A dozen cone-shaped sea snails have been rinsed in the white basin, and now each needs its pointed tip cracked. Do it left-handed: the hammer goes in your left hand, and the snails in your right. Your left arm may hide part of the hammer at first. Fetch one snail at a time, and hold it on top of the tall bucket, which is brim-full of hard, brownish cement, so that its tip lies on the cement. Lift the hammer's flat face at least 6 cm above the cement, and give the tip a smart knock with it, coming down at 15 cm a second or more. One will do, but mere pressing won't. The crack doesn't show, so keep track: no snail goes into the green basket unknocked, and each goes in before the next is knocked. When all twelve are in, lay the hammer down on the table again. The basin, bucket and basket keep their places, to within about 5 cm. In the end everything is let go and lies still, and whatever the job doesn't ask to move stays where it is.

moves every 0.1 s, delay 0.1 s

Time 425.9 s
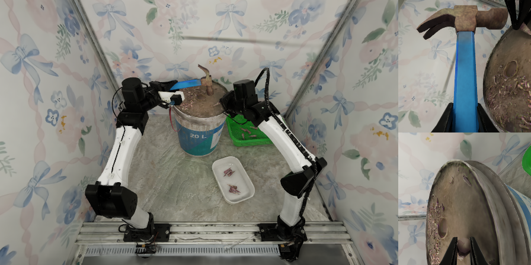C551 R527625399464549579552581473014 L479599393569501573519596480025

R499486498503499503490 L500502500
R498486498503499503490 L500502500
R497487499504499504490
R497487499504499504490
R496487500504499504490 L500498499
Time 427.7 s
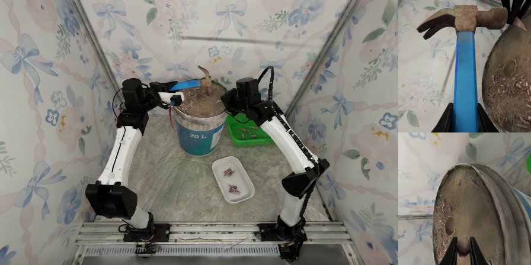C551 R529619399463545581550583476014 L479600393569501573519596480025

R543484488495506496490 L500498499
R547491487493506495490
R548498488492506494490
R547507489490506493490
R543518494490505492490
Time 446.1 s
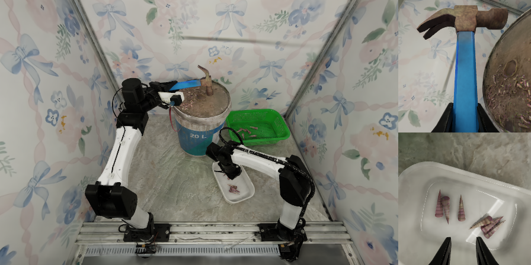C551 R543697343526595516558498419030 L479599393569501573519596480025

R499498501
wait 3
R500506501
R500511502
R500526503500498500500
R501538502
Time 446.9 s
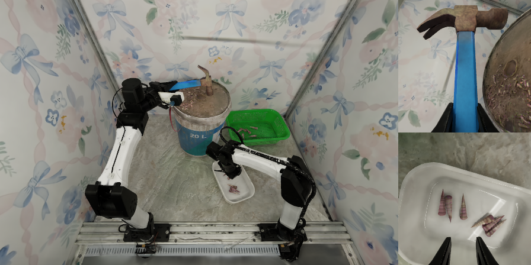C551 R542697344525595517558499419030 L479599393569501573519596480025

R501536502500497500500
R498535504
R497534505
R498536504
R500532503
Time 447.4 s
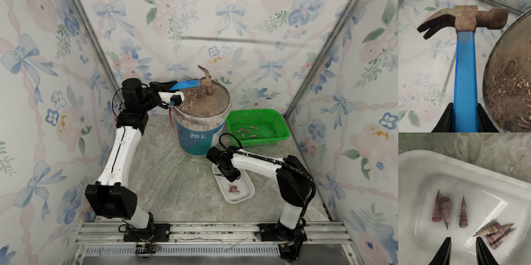C551 R542707344524595518561500420030 L479599393569501573519596480025

R500529502
R501526502
R502525501
R503525500
R503522500498501498500
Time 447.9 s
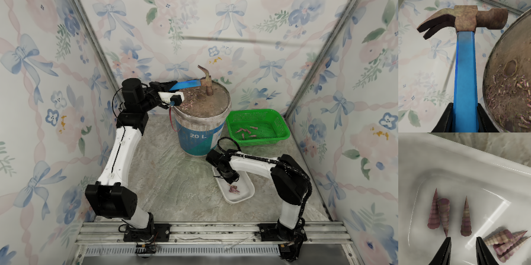C551 R542712344523595519561502421030 L479599393569501573519596480025

R503521499498501498500
R504522499498501498500
R504521499498501498500
R505520498498501497500
R505518498498501497500
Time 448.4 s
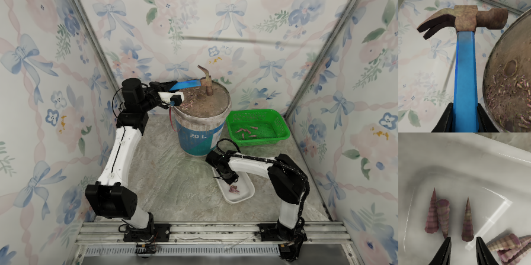C551 R541714345523595519561502421030 L479599393569501573519596480025

R505517498498501498500
R505516498498501498500
R505516497498501498500
R505515498498501497500
R506515497498501497500
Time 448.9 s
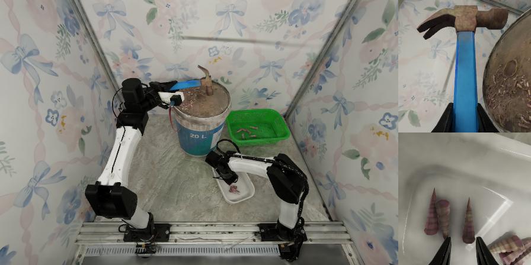C551 R541716345523595519561502421030 L479599393569501573519596480025

R505513498498501498500
R503507499
R501502501
hold
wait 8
R500501499499500500470
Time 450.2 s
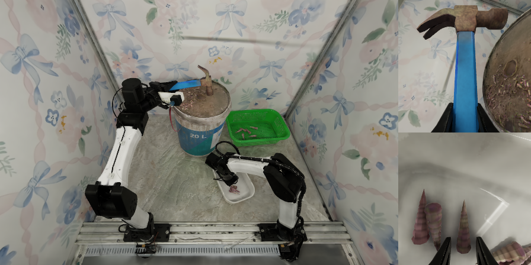C551 R542718344525595518561499421030 L479599393569501573519596480025

R500501499499500500470
R502501497498500499487
R502501497498500499487
R502501497498500499487
R502490497
R502480497
R502469497
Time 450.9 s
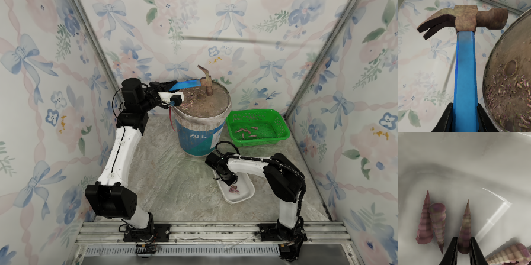C551 R542718344524595518561500421014 L479599393569501573519596480025

R499458499
R496462502
R496468502503499502490
R498475502503499503490
R497478503503499503490
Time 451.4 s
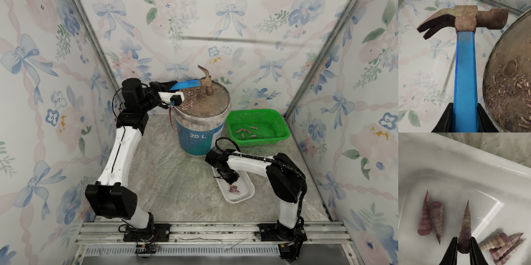C551 R543713343528595514560494421014 L479599393569501573519596480025

R495478504504500504490
R495478504504500504490
R494481504504500504490
R496487504503500502490
R498496501
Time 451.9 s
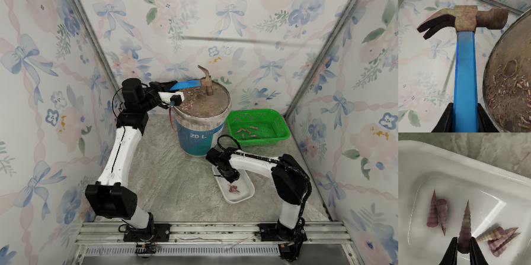C551 R542708344525595517560499420014 L479599393569501573519596480025

hold
R501502500
R500502501
R500502501
R500502501
R500502501
R500502501
R500502501
R500502501
R500502500
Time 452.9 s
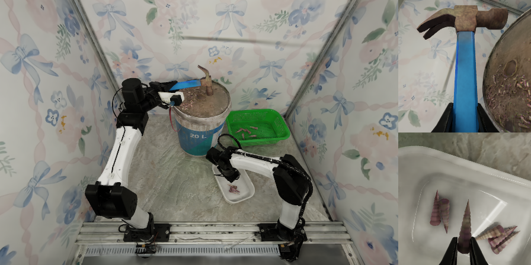C551 R542707344525595517560499420014 L479599393569501573519596480025

R498494501
R496486502500499500490
R487463505501499508490
R480446506502498515490
R476432506503497521490
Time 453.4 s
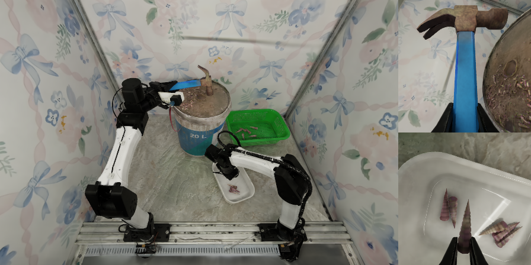C551 R539702347522596519560502420014 L479599393569501573519596480025

R475423505504497526490
R476420504504495527490
R478423503504494527490
R480424503505493527490
R481424503506492527490
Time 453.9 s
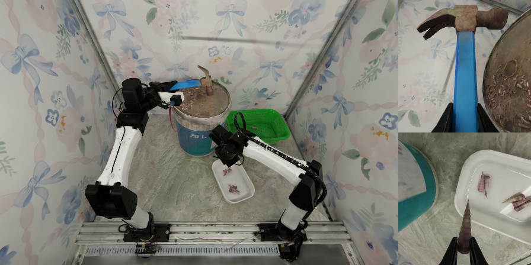C551 R529674352492595529557528422014 L479599393569501573519596480025

R483421504508491527490
R484418505510491527490
R487416506511491527490
R489415506513490526490
R491415510515490526490
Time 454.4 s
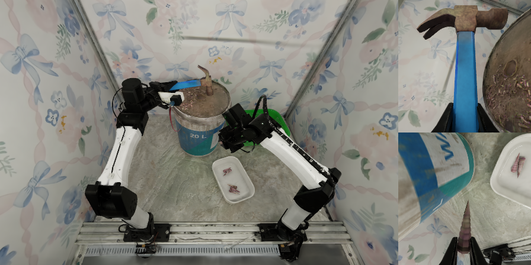C551 R524642357460583540546555430014 L479599393569501573519596480025

R492416513516490525490
R490426520516490522490
R486437527516490519490
R477467533514490515490
R471487537514489514490
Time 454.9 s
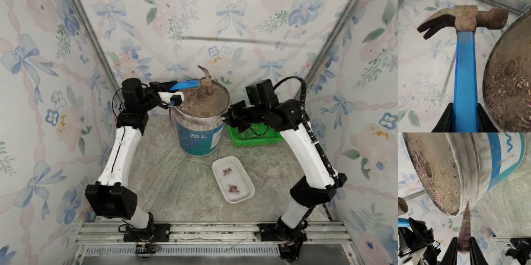C551 R523615367440561552531577444014 L479599393569501573519596480025

R468494539516489514490
R469497535517489514490
R473492528518490513490
R477491520517491512490
R483492514515493510490
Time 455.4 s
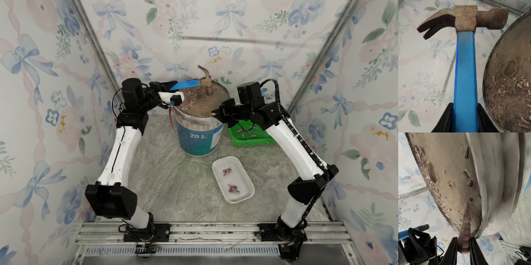C551 R515623377432553551528583451014 L479599393569501573519596480025

R487495511512494508490
R489497509510494506490
R492497506507495504490
R495499503506495503490
R496502502505496503490
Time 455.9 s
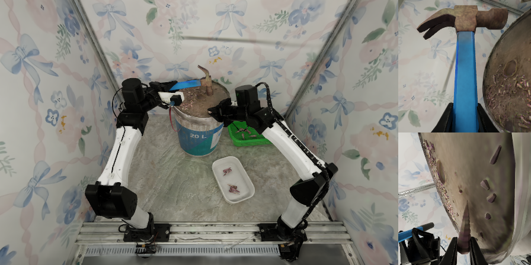C551 R511624381428544554524588459014 L479599393569501573519596480025

R496505501504496502490
R497507500503496502490
R497510500502496501490
R497510499501496501490
R498510499500496500490
